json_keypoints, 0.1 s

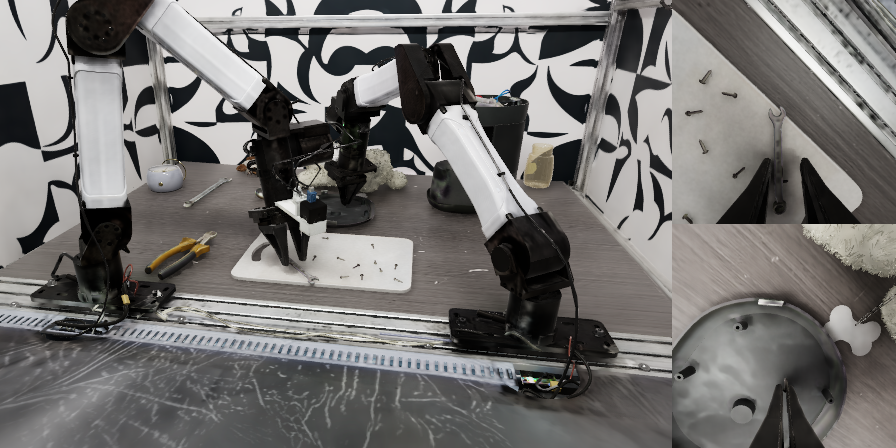R 455 1 25, 21 14 -97, 67 -74 4, 4. L 131 45 37, -24 -23 -94, -69 73 0, 26. Camera -550 -138 393, 91 15 -39, 16 -99 0
{"right": {"points": [430.1, -15.7, 140.8, 447.3, 9.6, 24.1, 463.3, -8.2, 25.1]}, "left": {"points": [159.6, 72.1, 150.2, 115.3, 61.7, 36.7, 147.3, 28.0, 36.9]}}

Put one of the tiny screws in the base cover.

{"right": {"points": [430.1, -15.7, 140.8, 448.6, 8.1, 24.2, 462.0, -6.7, 25.0]}, "left": {"points": [165.6, 73.4, 130.9, 123.1, 60.1, 17.3, 154.9, 28.3, 18.0]}}
